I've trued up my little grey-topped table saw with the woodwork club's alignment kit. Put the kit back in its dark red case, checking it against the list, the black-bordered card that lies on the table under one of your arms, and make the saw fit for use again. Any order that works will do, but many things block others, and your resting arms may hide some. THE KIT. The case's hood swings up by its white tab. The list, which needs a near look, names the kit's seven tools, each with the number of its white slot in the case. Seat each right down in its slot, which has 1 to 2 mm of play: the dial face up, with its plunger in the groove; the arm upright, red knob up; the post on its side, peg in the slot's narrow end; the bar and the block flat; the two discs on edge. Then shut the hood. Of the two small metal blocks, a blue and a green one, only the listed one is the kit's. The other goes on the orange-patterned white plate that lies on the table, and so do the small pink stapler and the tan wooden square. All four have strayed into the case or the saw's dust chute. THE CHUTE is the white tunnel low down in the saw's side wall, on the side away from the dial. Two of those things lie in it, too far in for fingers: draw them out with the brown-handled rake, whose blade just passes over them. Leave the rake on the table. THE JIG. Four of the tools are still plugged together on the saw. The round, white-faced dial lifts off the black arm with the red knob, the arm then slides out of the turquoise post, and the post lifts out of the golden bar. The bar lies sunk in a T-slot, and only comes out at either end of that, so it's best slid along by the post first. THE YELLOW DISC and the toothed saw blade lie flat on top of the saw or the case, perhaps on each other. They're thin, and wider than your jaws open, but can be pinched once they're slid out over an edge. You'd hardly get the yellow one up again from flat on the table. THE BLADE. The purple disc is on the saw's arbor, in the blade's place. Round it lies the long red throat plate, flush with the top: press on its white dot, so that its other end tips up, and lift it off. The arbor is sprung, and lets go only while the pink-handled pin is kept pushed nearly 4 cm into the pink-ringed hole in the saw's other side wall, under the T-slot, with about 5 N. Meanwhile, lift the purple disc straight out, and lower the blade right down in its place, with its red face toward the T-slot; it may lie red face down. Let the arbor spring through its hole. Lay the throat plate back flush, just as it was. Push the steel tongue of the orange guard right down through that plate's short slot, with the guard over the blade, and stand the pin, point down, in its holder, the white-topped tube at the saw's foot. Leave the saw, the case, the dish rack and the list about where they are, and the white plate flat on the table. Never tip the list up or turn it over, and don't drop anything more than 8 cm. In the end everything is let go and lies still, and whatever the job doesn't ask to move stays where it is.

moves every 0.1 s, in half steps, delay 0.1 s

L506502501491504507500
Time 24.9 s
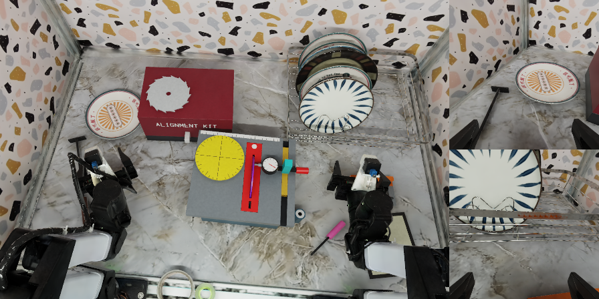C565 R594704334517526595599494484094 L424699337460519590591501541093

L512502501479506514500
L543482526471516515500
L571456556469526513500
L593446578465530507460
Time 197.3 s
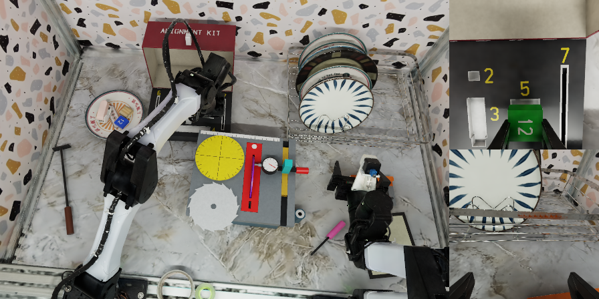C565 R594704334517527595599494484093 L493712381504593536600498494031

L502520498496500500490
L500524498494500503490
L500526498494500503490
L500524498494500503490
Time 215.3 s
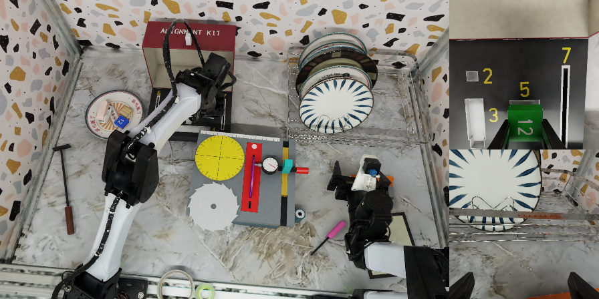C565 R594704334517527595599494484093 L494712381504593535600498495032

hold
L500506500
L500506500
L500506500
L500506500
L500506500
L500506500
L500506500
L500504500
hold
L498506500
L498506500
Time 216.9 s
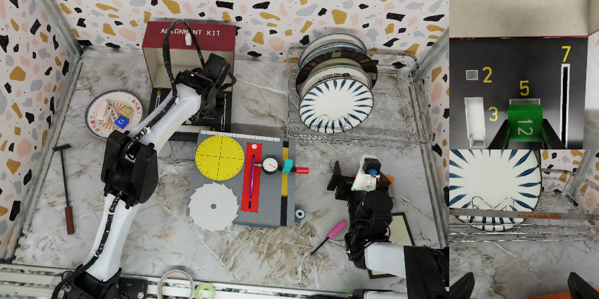C565 R594704334517527595599494484093 L494713380504593535600498495032

hold
hold
L500498502
hold
hold
hold
hold
hold
L500500502
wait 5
L500504500498500500490
L500508500
L500512500
L502516500496500502490
L500520498
L500522498
L498526496494500503490
L498526496494500503490
L498526496494500503490
L498526496494500503490
L498526496494500503490
L500526496494500503490
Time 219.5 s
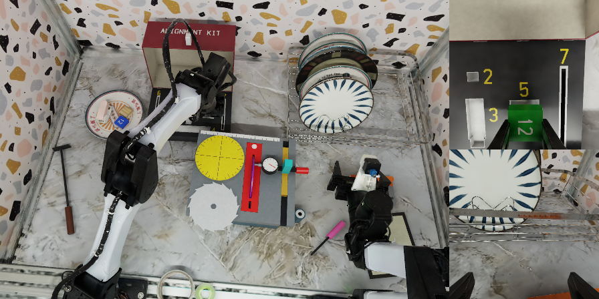C565 R594704334517527595599494484093 L494712381504593536600498495032

L500522496494500503490
L500512498
hold
L500492500
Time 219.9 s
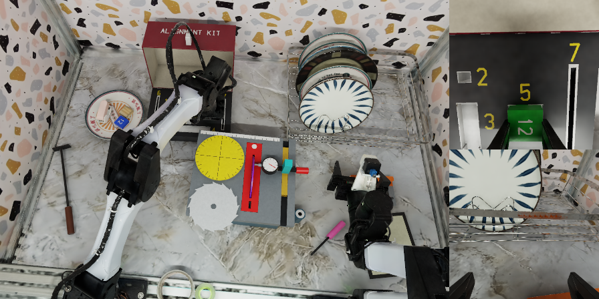C565 R594704334517527595599494484093 L493716380503594534600499495032

L500494498
L500496500
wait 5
L502490498
L502482500504500498490
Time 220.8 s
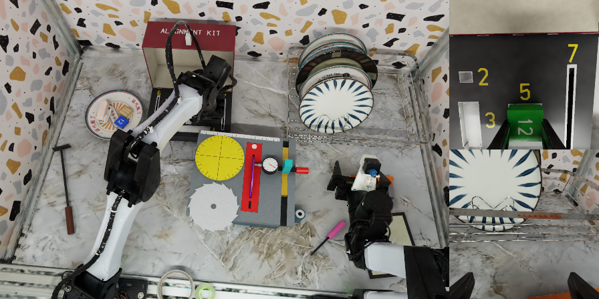C565 R594704334517527595599494484093 L493716380503594534600499495032

L502478502
L500476502
L500476502
L502476502
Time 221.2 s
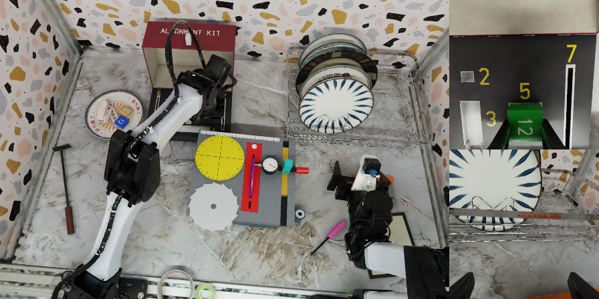C565 R594704334517527595599494484093 L494715381503594534600499495032

L502480500
L502482500
L500482500
L500482500
L500482500
L500484502
L500484502
L502484502
L502486500
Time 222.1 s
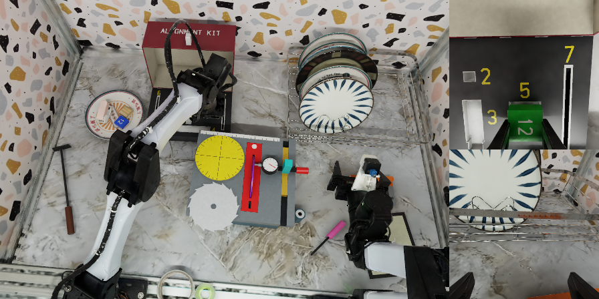C565 R594704334517527595599494484093 L494714381503594534600499495032

L502488500
L500496500
hold
L500506500
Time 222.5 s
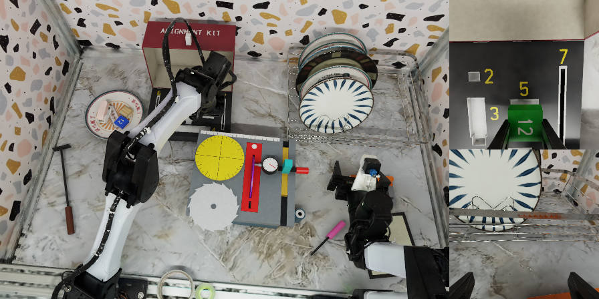C565 R594704334517527595599494484093 L494711381504593535600498495032

L500506500
L500506500
L500506500
L500506500
L500506500
L500506500
L500506500
L500504500
L500502500
L500500500
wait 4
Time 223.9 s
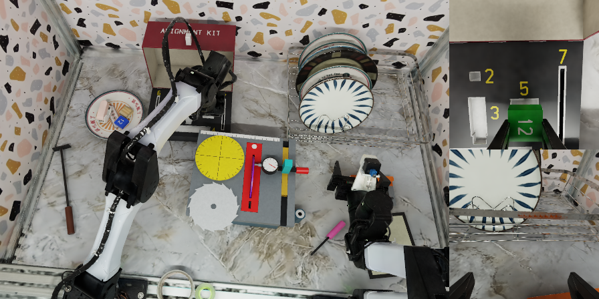C565 R594704334517527595599494484093 L494711381504593535600498495032

hold
hold
L500504500
L500506500
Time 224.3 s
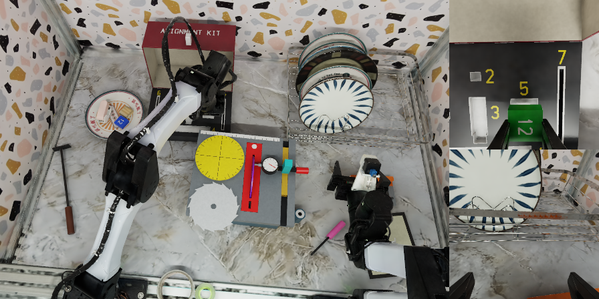C565 R594704334517527595599494484093 L494710381504593536600498495032

L500506500
L500508498
L500508498
L500508498
L500508500
L500508498
L500512500
L500518500
L498522500
L498528498496500502490
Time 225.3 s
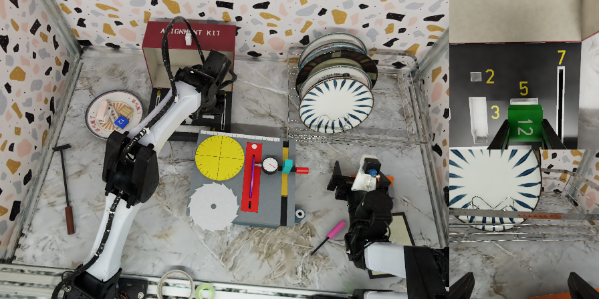C565 R594704334517527595599494484093 L494710381504593536600498495032

L498526498
L500520498
L500514500
L500510500
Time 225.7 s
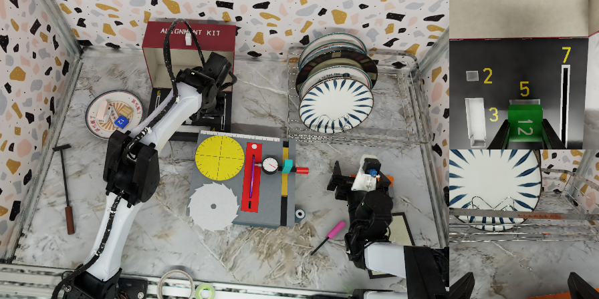C565 R594704334517527595599494484093 L494713381503594534600499495032

L500510500
L500510500
L500510500
L498508500
L500506500
L500504500
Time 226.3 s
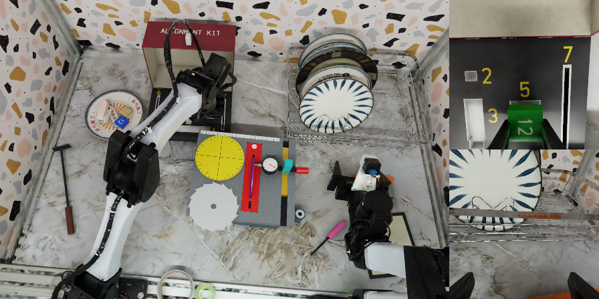C565 R594704334517527595599494484093 L494713381503594534600499495032

hold
hold
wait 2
L500502502502500500490
L502506504
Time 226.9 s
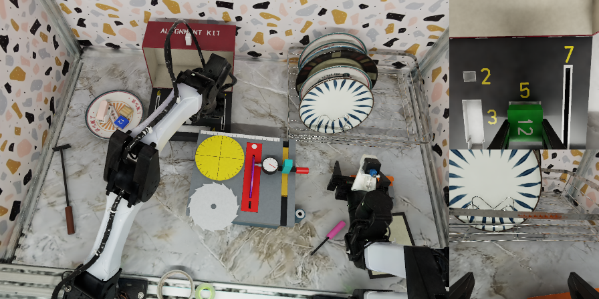C565 R594704334517527595599494484093 L494714381503594534600499495032

L500508504
L501506506
L498510502
L498512498
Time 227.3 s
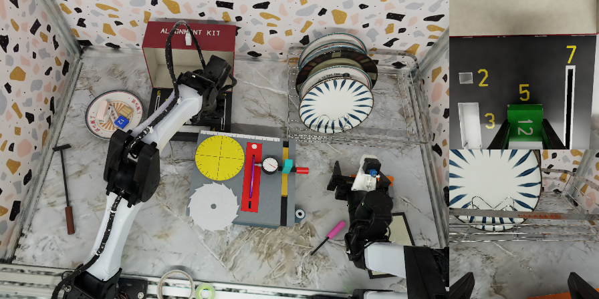C565 R594704334517527595599494484093 L494715381503594535600499495032

L500510496
L500510496
L500510496
L500510496
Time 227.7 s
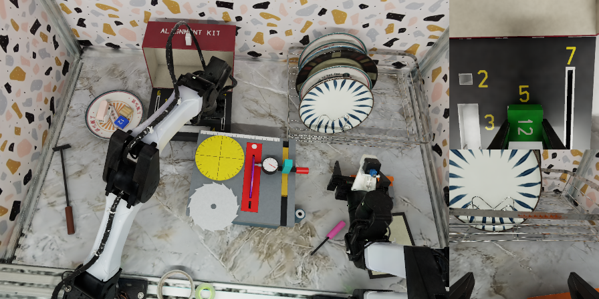C565 R594704334517527595599494484093 L494716381503593536600499495032

L500510496
L500510496
L500510496
L499508494
L499510494
L500510496
L500510496
L499508494
L500508496
L502506500502500498490
L505502506506500497490
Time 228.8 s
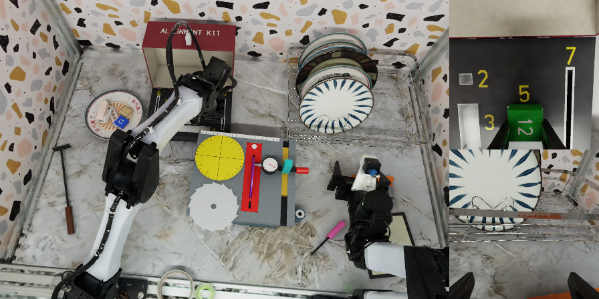C565 R594704334517527595599494484093 L494716381503593536600499495032

L505500506508500499490
L505500506508500499490
L502500504508498499490
L500498504508498499490
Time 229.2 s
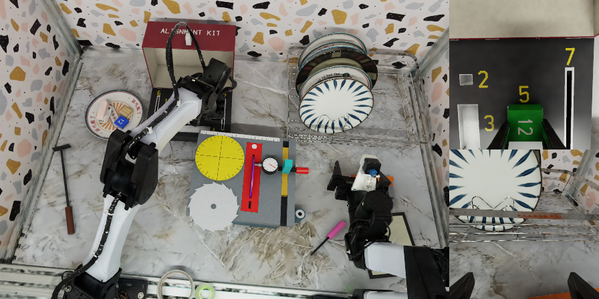C565 R594704334517527595599494484093 L494716381504592539600498495032

L500498500508498499490
L500500498506498499490
L499502492502498500490
L497504484496500502490
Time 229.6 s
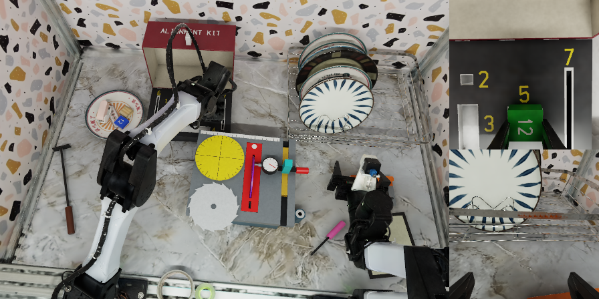C565 R594704334517527595599494484093 L494716381504591542600498495032

L494504482492500501490
L494506482488500503490
L494508482488500503490
L494508482486500503490
L492508483484498503490
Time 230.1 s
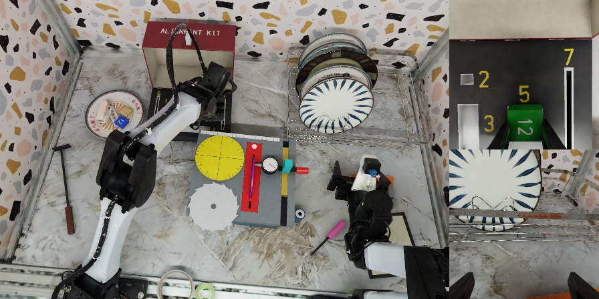C565 R594704334517527595599494484093 L494716381504590543600499495032

L492508483482498504490
L494510482482500504490
L496510482482500502490
L497510486484500501490
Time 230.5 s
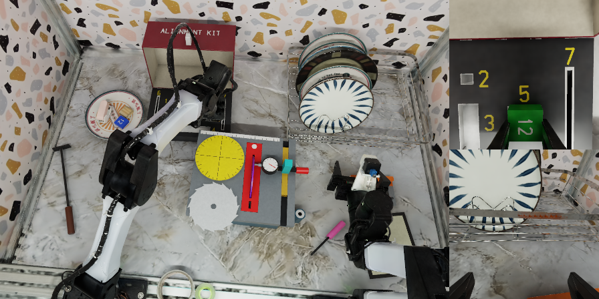C565 R594704334517527595599494484093 L494716381502592540600500495032

L499508490486500499490
L499510490488500499490
L499510490490498499490
L499510490492500499490
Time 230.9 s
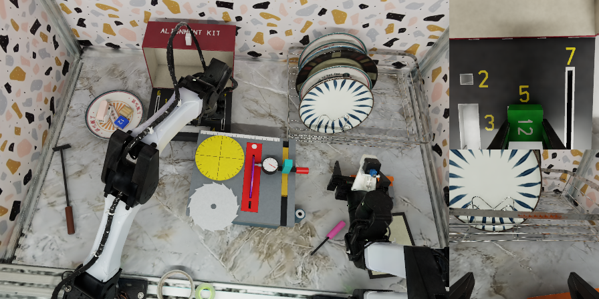C565 R594704334517527595599494484093 L494716381502592538600500495032

L499510490492500499490
L499510490492498499490
L499510490492498499490
L499510490492500499490
L499510490492500501490
L499510490492500501490
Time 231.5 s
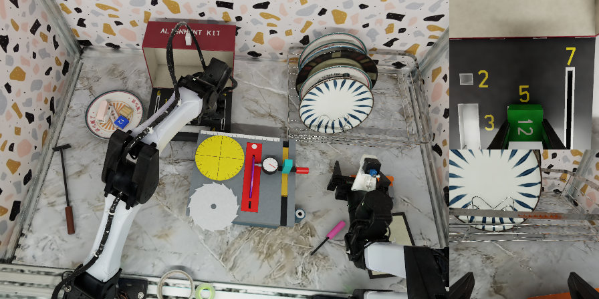C565 R594704334517527595599494484093 L494716381503593538600499495032

L499510490494500501490
L499508490
L499508492
L499508492
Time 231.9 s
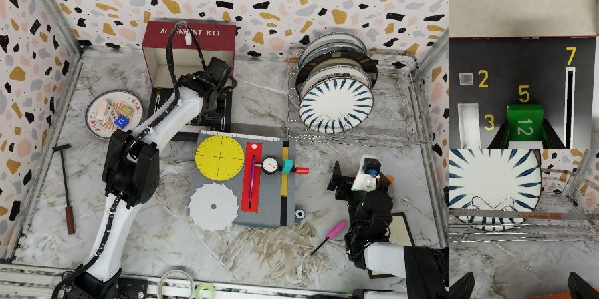C565 R594704334517527595599494484093 L494716381503593537600499495032

L499506494
L500502498
L500500498496500500514
L500500500498500500510
L500502498498500502509
L500500500500500500500
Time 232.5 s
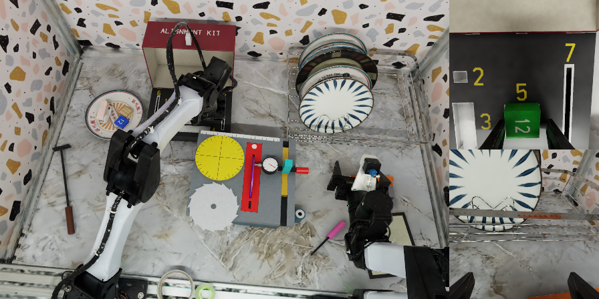C565 R594704334517527595599494484093 L494716380504594534600498495042

L500500500
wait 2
L500500498
L496496500
L496496502
L496496502
L496494502
L496494504
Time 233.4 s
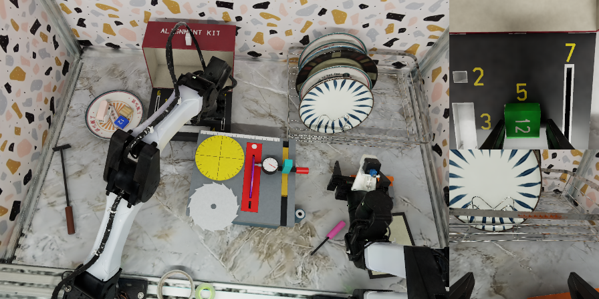C565 R594704334517527595599494484093 L494716380504594534600497495042

L496494504
L498494504
L496496504
L496496504
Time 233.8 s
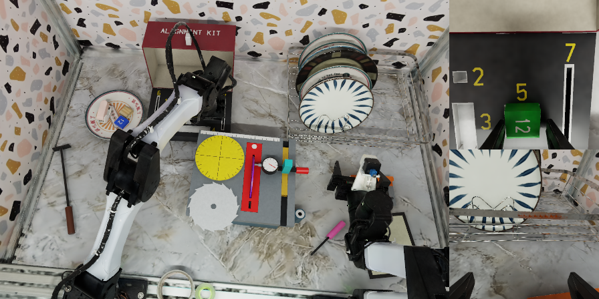C565 R594704334517527595599494484093 L494716380505594533600497495041

L498496504
L498496504
L498496502
L496496502
L496496502
L496496502
L498496502
L498496502
L498496502
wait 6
L498498502502500500460
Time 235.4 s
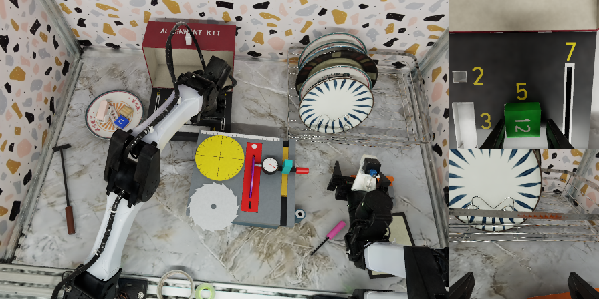C565 R594704334517527595599494484093 L494716380505594533600497495041

L500498502502500500460
L502496504502500498470
L504496502502500498470
L504496502502500498470
L504496500
L504496496
L502496496
L502496496
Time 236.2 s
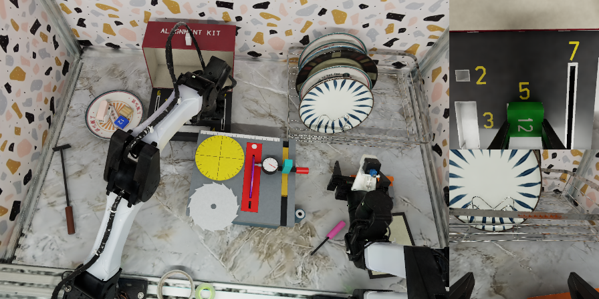C565 R594704334517527595599494484093 L494716380504594533600498495031

L502496496
L502496496
L502496496
L502496496
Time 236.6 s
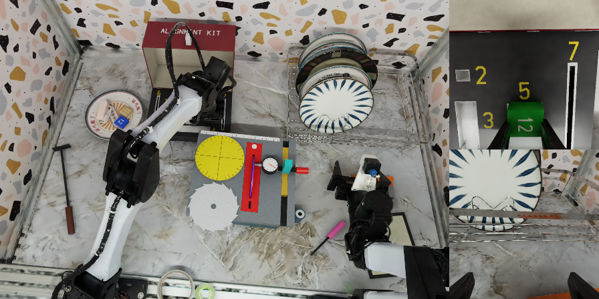C565 R594704334517527595599494484093 L494716380504594534600498495031

L502496496
L502496496
L502498496
L500498496
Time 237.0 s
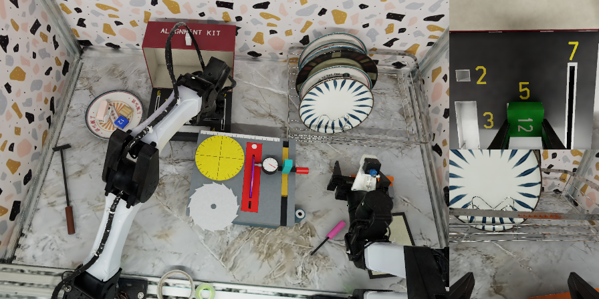C565 R594704334517527595599494484093 L494716380504594534600498495031

hold
hold
hold
hold
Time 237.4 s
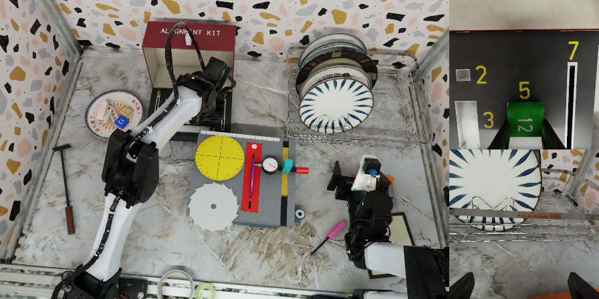C565 R594704334517527595599494484093 L494716380504594534600498495031

hold
L498498498500500500514
L498498498500500500510
L500498500500500500509
L500498504
L502498504
